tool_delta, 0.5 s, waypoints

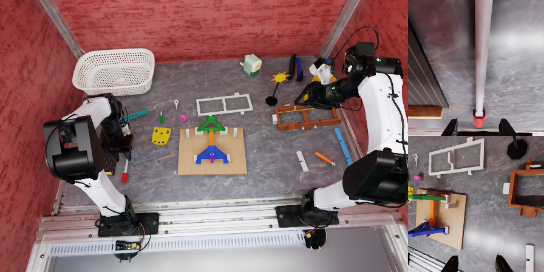R 299 592 449, -44 84 32, 90 43 10, 32. L -320 783 348, 0 94 -34, 100 0 2, 39. Camera 831, -2 87 49, 100 2 0

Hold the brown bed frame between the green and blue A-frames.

R507501499502504495501 L500500500500500500501
